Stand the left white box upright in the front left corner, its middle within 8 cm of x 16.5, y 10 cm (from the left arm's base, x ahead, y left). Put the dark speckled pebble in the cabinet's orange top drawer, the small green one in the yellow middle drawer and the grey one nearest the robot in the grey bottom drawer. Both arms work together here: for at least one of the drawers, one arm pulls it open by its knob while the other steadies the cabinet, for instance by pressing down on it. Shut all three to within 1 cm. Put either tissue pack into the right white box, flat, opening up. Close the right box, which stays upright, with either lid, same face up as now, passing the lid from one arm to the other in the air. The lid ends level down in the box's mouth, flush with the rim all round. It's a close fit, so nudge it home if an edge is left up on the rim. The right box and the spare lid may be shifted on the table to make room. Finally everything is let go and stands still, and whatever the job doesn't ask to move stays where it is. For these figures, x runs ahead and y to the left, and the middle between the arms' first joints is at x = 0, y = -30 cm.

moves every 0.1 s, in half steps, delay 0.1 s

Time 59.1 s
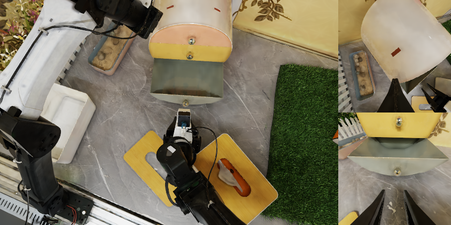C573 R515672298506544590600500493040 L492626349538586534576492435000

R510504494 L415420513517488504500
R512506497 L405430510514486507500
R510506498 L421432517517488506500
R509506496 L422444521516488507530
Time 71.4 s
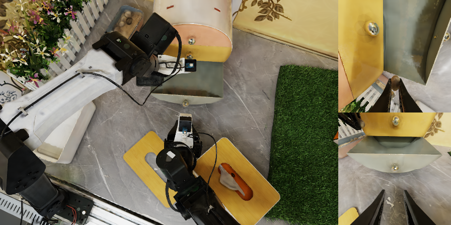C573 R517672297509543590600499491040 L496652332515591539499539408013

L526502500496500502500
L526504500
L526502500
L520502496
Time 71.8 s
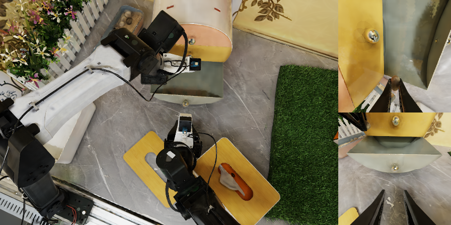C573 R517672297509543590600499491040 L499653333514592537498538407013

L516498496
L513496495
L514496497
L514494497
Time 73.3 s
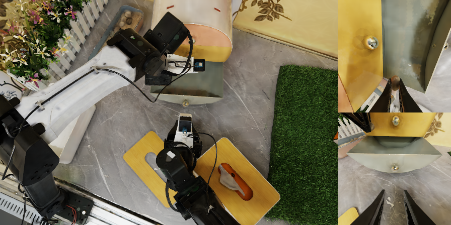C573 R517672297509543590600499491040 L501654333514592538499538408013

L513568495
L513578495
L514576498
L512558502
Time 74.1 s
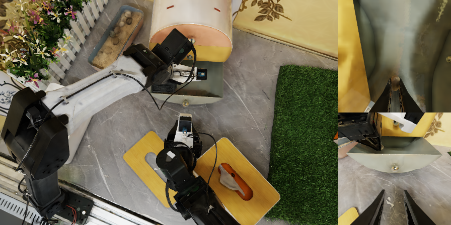C573 R517672297509543590600499491040 L504667334515591538497538408013

L497524493
L496520491500502504515
L494518491500500504516
L494518491497500503510
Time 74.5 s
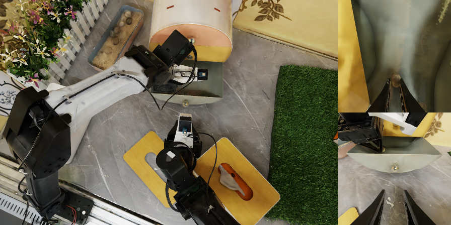C573 R517672297509543590600499491040 L505668334515591539497539408028

L494518490
L494516491
L495512493
L498506496
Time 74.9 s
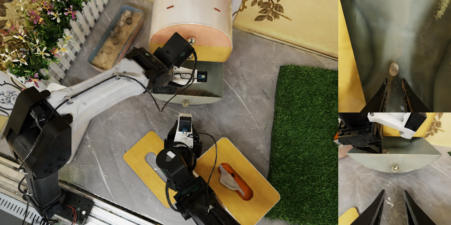C573 R517672297509543590600499491040 L504670333514592537497538408028

hold
L497472497
L490444496
L485418495
L484392498
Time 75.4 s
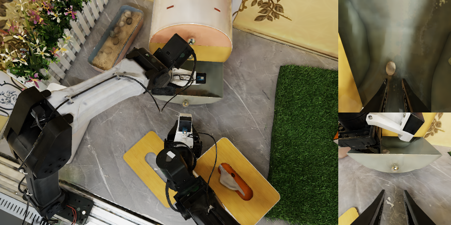C573 R517672297509543590600499491040 L503670332511593535496536407028

L470376499507502495500
L452372500510502492500
L454396499508502493500
R502498525 L439410505510502492500
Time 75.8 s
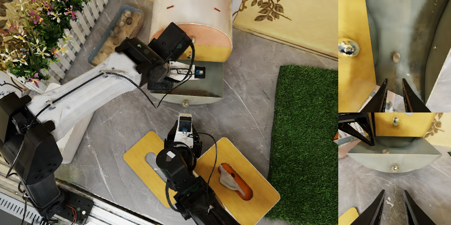C573 R517672297509543590600499491040 L499656332514592538497539408028

R503498550 L432424504510504494500
R503498561 L429432501510504494500
R507504564 L425428507511500491500
R504508563495496498500 L425426513511496489500
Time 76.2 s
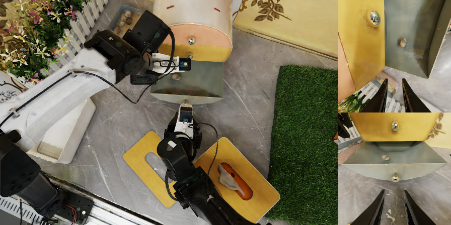C573 R517670306510541591599501489040 L489649333514590541499541409028

R500508558495494498500 L432432513510496487500
R501508566494494496500 L434446523504484488500
R503508572494494496500 L435458526495474487500
R502510558496494495500 L453466521494478490500
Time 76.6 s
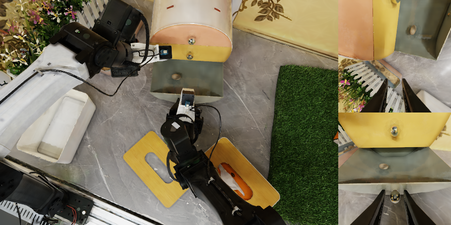C573 R518670317509542590599501489040 L478644337514589543508543410028

R503510559496494495500 L459468527491472489500
R503510566496496495500 L464480530487466488500
R500508558497496497500 L471490525487470490500
R504506563495496498500 L463494526485466489500
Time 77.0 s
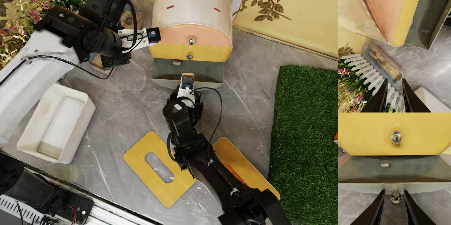C573 R519670328509542591599501489040 L472641343511590542524538411028

R506508567495496498500 L459492527485462489500
R504508557495496498500 L467486526489468489500
R505512543497496497500 L461492531487464488500
R503514529494496496500 L458500534484460487500
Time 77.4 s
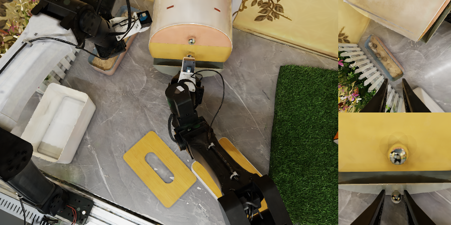C573 R520670338509542590599502490040 L467643347508592538540532414028

R500514532496496495500 L455508548483454485495
R502512536497496497500 L451518554483450485495
R502512525 L455526555483450485493
R502512514495496498500 L462530556485452484495
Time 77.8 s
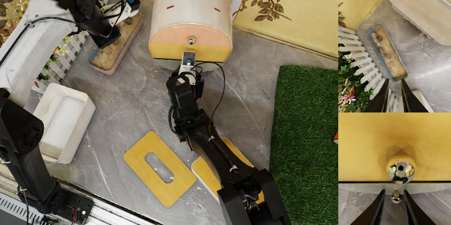C573 R520670343508542590600501490040 L461647358505595532561523424022

R502512504495498498500 L472520542490462487500
R502510504 L473524541491464489500
R502510504 L474526547491462489500
R502510504 L477522550493466488500
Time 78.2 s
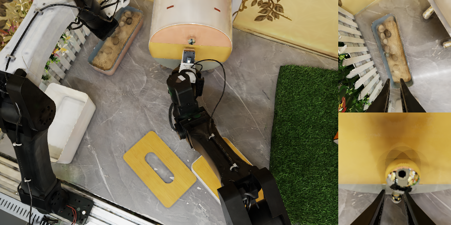C573 R519670343508543590600501491040 L457653366503596529576517437020

R501510502 L476542542494470490500
R503506501 L478556531493476492500
L485534521495484493500
R499498470 L492514516500490494500
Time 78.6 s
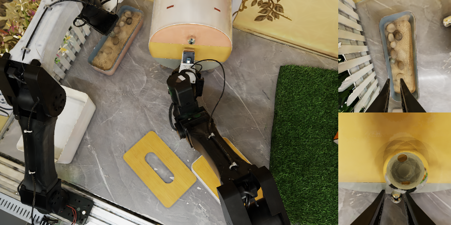C573 R520672343508544589600500491040 L455663372502597525584512446020

R496496441 L494490513502494495500
R497496439 L495476509505496496500
R490450437507500501500 L493478509505498496500
R480406441516500507500 L491486504
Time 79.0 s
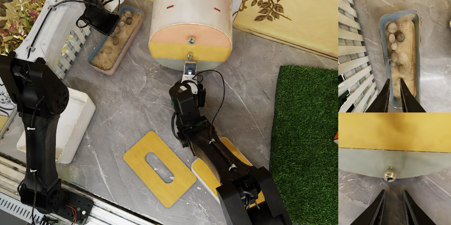C573 R522681334509551586600496492040 L455664373503597525585511448020

R481374454518502508500 L493486503
R484366476518502508500 L494488502
R490380491516504507500 L497492499
R498412490509504505500
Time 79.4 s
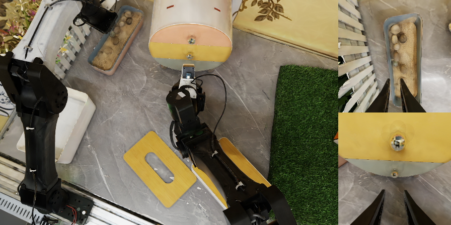C573 R520667330507546589600498493040 L454662374504596527585511449020

R498430494505504502500 L500500496
R497434499505504502500
R497432503506504504500
R498432505508504503500
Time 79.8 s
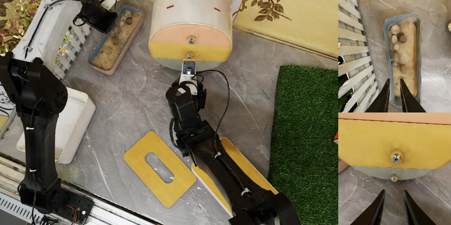C573 R519663331508546588600497493040 L454662374504596526585510449020

R500434504508504503500
R501436502506504504500
R501438502506504504500 L500494500
R500442500506502504500 L501492502
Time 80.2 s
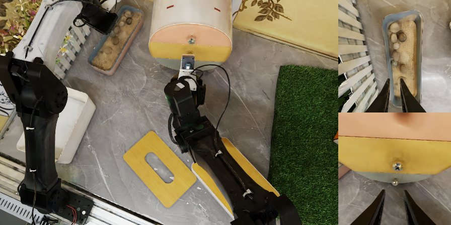C573 R519660332508546588600497493040 L454663373504597525585510449020

R499448498508502503500 L501492502
R500452496508502503500 L501492502
R500454496507502506500 L501492502
R500454496507502506500 L502492504
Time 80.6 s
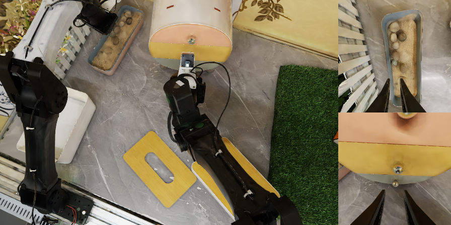C573 R519659333508547588600497493040 L454663373504597525585510449020

R500452496509502505500 L501494502
R501454497509502505500 L501494502
R501462497506502504500 L502494504
R499482498 L502494504
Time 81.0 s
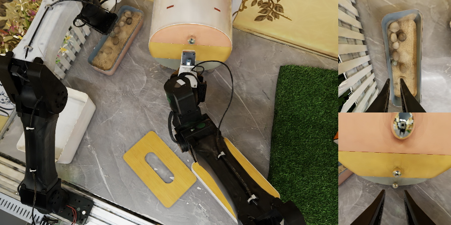C573 R519653332507544590600499493040 L454663373504597525585510449020

L502494504
R502510499 L501494502
R502510499
R500508500
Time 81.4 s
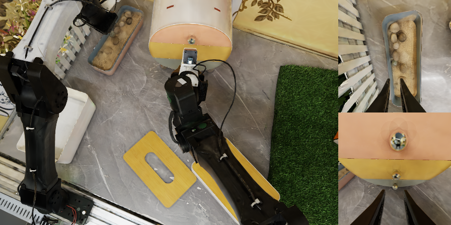C573 R519652332508544590600500492040 L454663373504597525585510449020

R500508500
R501508502
R501506502
R498506501
R498506501
R498506501
R501508502
R500508500
R500508500
R500508500
R500508500
R500508500
R500508500
R500508500
R500506500
hold
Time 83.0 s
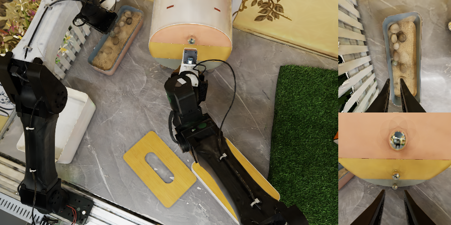C573 R519653332508544589600499491040 L454662373504597526585510449019

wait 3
L502516506
L503532512
R504504516 L504548516
R509506529 L503564518
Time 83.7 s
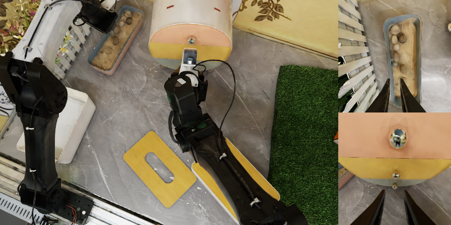C573 R519653332508544589600499491040 L454662375504596528585511449019

R508504540 L502578514
R509502539 L500586511493500503500
R505498533 L500590506490500502500
R500498526 L501592502488500503500
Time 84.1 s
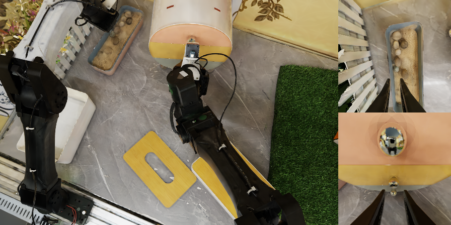C573 R521654339510543590599500489040 L455664378505595531585512449019

R496500521 L500588500488500503500
R497502519 L499586498486500503500
R498504516 L498582496486500503500
R497504510 L498584496486500503500
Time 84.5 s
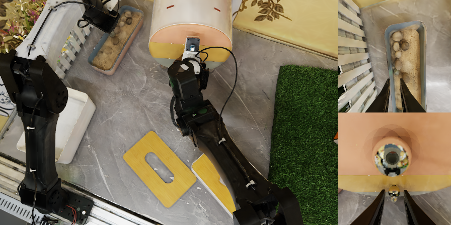C573 R521654342509543590599501490040 L455667378505595531585512449019

R498504505 L499582498488500503500
L499580498488500503500
L498580494486500503500
L497580493486500503500
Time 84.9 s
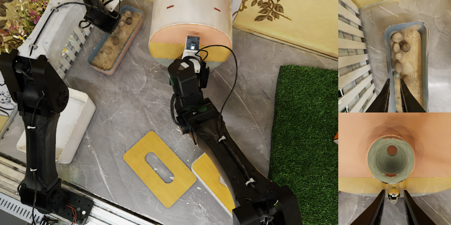C573 R521654343509543590599500490040 L455668379505594532585512449019

L498576490484500504500
L498572490486500503500
L495572489486500503500
L496568491486500503500
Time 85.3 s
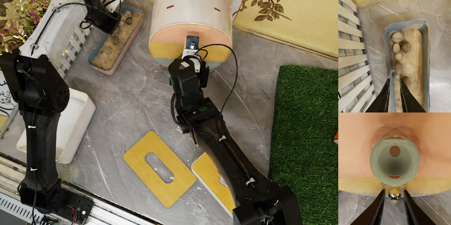C573 R521654343508544589600500491040 L455670380505595532585512449019

L495564489486500503500
L497544493490500502500
L498516494
L497498499
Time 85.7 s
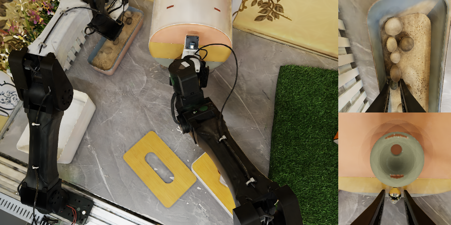C573 R521654343508544589600499492040 L456678378505597526585509448019

L497496499
L496494502
L496492502
L496492502
L496492502
L496492502
L496494502
L498494501
L498494501
L498494501
L498494501
L498494501
L498494501
L498494501
L498494501
R500498500503500501495 L498494501501500502495
R500498500503500501495 L498494501501500502495
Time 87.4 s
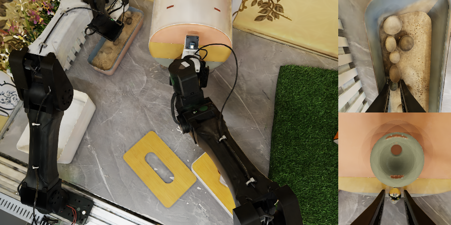C573 R521654343508544589600499492038 L455679378504597525585510448017

R500500500503500501492 L500494500502500499492
R500500500500500500492 L503494501501500497494
R501502497500500500492 L505494502501500497495
R501502497500502500492 L507494501
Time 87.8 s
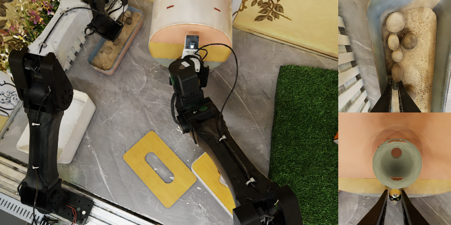C573 R520654343507544590600500492027 L454679378503597525585511449011

R501502497500500500492 L507494501
R501502497500500500492 L507494501501500497506
R499502498500500500492 L507494501
R499502498500500500495 L505494502
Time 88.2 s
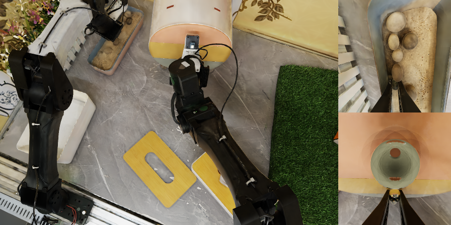C573 R521654343508543590600500491021 L454679378503597525585511449011

R499502498500500500495 L505496502
R498502468500500500506 L502474495
R494502438 L501454487
R499502427 L500446483
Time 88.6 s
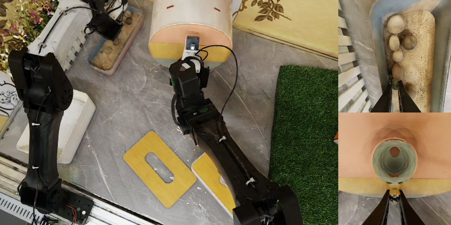C573 R521654340507541591600501492021 L454677378503597525585511449011

R497502417495502498500 L501430480
R495500413495502498500 L502426478502502499500
R497500419493502499500 L504438477
R496498422493502499500 L515442468500512500500
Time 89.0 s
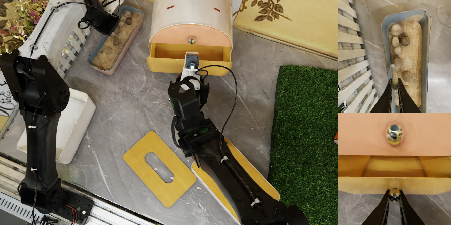C573 R520654328507541591600501492021 L454665376503596528585512449011

R495498424495502498500 L527440461502522499500
R497498417495502498500 L539436452504528498500
R497498439495502498500 L537456459502524499500
R498496458495504498500 L542462459502528499500
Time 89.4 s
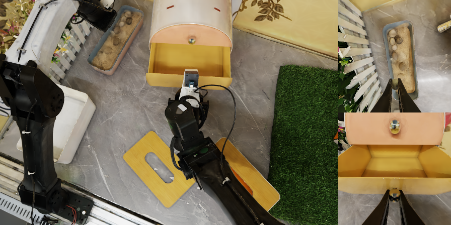C573 R519654317507542591600501492021 L457653371507595532581514442011

R499496470 L544468459500530500500
R500496468 L547466451499534503500
R501496471 L540474460498528501500
R502496478 L542466459500530500500
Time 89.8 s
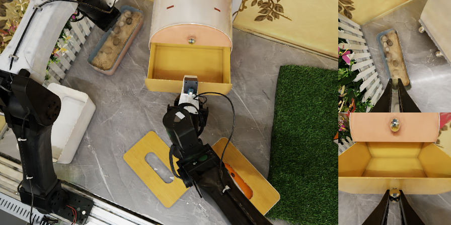C573 R519654315507542591600501492021 L463645366511594533572516433011

R502496484 L541462457502530499500
R502496484 L546450453504534500500
R500496485 L541458462504528498500
R502496484 L544456460504530498500
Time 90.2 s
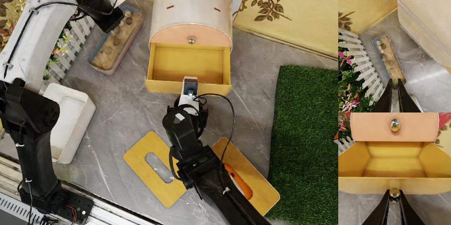C573 R519654314507542591600501492021 L468638361515593534562518424011

R501496487 L547456457504534500500
R503496490 L550456454504536500500
R503496497499500498519 L560456441503542501500
R502496499499500498519 L564458435503544501500
